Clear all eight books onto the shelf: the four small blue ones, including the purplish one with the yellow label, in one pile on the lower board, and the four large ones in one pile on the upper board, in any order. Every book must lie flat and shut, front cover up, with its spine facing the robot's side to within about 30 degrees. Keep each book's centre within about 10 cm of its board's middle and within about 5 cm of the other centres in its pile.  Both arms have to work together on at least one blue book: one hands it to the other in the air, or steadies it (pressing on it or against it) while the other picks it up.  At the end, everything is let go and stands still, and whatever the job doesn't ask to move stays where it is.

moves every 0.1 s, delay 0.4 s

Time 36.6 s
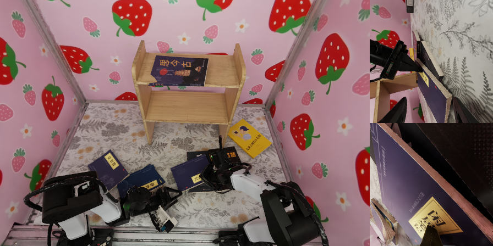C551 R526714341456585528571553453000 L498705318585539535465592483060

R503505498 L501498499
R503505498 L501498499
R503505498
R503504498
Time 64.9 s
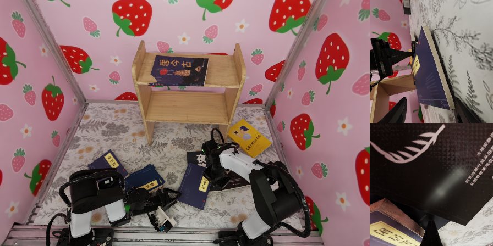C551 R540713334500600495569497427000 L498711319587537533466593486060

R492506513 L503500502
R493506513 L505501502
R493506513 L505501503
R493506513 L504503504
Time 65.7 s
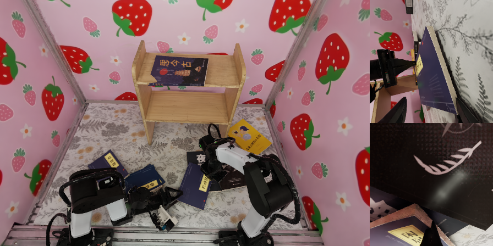C551 R537713341499600497569498427000 L500710320588535533467594487060

R491507508497500499500 L504503505
R491507507497500499500 L503503504
R491508506496500499500 L502504504
R491508505496500498500 L502505503
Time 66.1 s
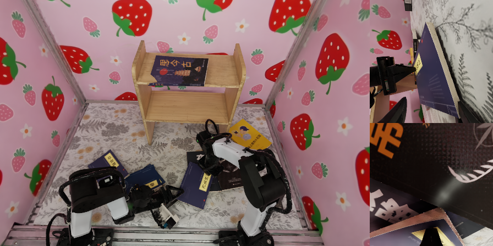C551 R534713346499600498569500427000 L501710322587536534467593486060

R493508502496500498500 L503504501
R495508500496500498500 L503505500
R498508498497501498500 L503505499
R500509497497501498500 L502505499
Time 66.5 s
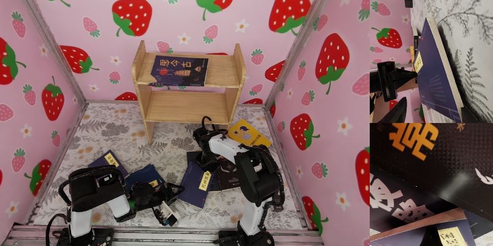C551 R530713351498600498569500427000 L501709325587536535467593486060

R501509496497500498500 L502505499
R501509496497500498500 L501505498
R502509496497500498500 L502505498
R502509496497500498500 L501505498
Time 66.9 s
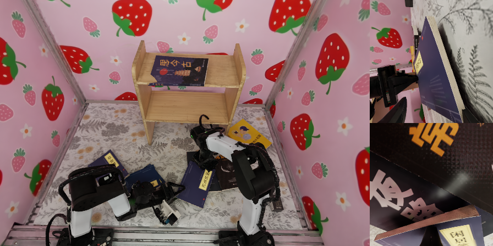C551 R529712352498600498569500427000 L502709325587536535467593486060

R502508497497500498500 L501503499
R501506498
R501504498
R501504498
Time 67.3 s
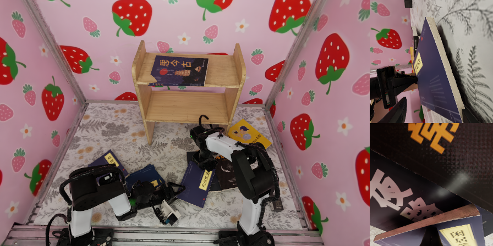C551 R529713352499600497569499427000 L502710325587536534466593486060

R501504498
R501504498
R501504498
R501504498
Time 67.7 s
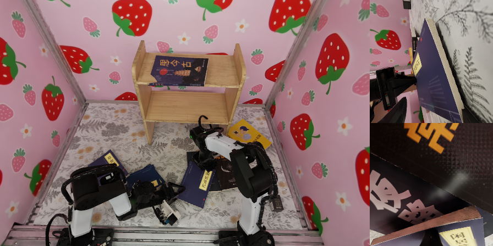C551 R529714351499600496568498427000 L502711325587537533466593486060

R501504498
R501504498
R501504498
R501504498
R501498498
R501492498
R504488481
R507484464
R510486450
R511488446
R506492469503502503500
R501496489504502504500
R497499505505502504500
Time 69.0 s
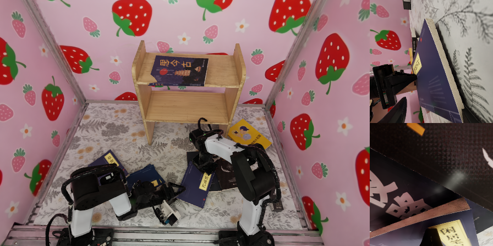C551 R530713342502600492569493428000 L502711325587537533466593486060

R496500507505501504500
R496501507505501504500
R496503507505501504500
R496502507505501504500 L504499503
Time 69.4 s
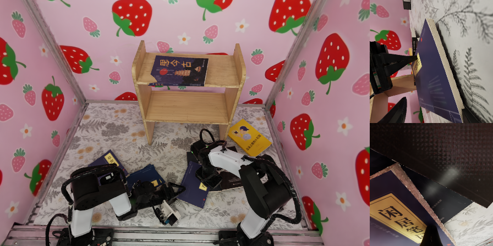C551 R533713332503600491569491428000 L502711325587537533466593486060

R496502506505501504500 L509499506499500501500
R496502506504501504500 L513497509499500501494
R496502506504501504500 L516496511499500501494
R496502506504501504500 L514491507500499500492
R496502506503501504500 L512487503500499499495
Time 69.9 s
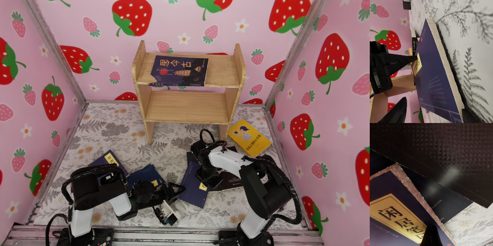C551 R533713332503600491569491428000 L502711325587537533466593486060

R496501505503501504500 L510476502514502495492
R497501505503501504500 L509466503527505490494
R497500505503501504500 L509464503523510487490
R497499505503501504500 L508465503515513486493
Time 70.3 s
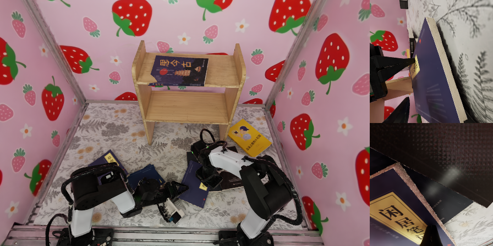C551 R533713332503600492569492428000 L506712327586540531463592484051

R497499505503501504500 L507467502506520487494
R498499505503501504500 L506470501501525489500
R498499504503500503500 L507475499499528492500
R498500503503500503500 L507481495498530495500
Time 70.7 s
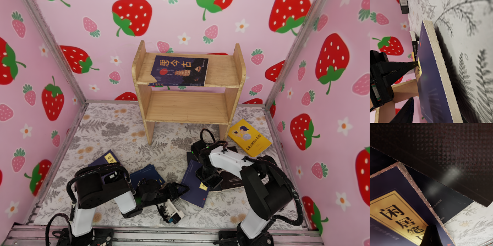C551 R533713333503600492569492428000 L507710327589534529465594499039

R498500503502500503500 L506486490497529498500
R499501503502501503500 L504489488497527500500
R499501503502501503500 L503490488497523500500
R499501503502500503500 L502489488498520499500
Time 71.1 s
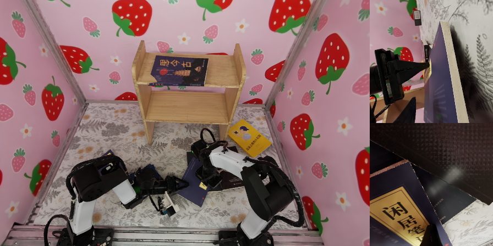C551 R533713333502600493569494428000 L508705330596527509472596504037

R498501503502500503500 L501489489499514499500
R498501503502500503500 L501489489499510498500
R498501503502500503500 L500490490500507498500
R499501503502500503500 L501490490499506498500
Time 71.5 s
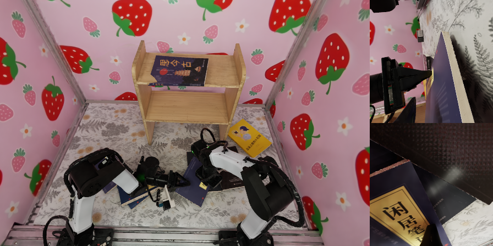C551 R533712333502600493569494428000 L509705330595529490472596505037

R499501503502500503500 L501490491499506498500
R499501503502500503500 L501490491499506498500
R498501503502500503500 L501490492499505498500
R498501503502500503500 L501491494500504498500
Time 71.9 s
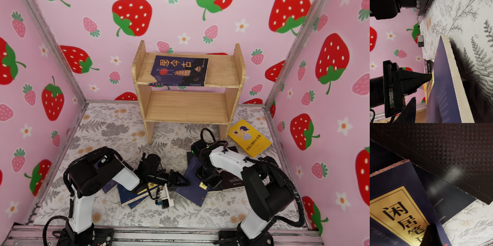C551 R533712333502600493569494428000 L509705330595529485472596507037

R498501504503500503500 L501492496500503498500
R498501504503500503500 L501495499
R498501505503500503500 L501497500
R498501505503501503500 L501498501
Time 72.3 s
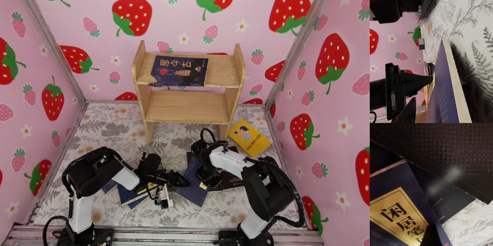C551 R533712333502600493569493428000 L509704328594528481473596506037

R498501505503501503500
R498501506503501503500 L500499502
R498501506503501503500 L500499502
R498501506503501503500 L500499502
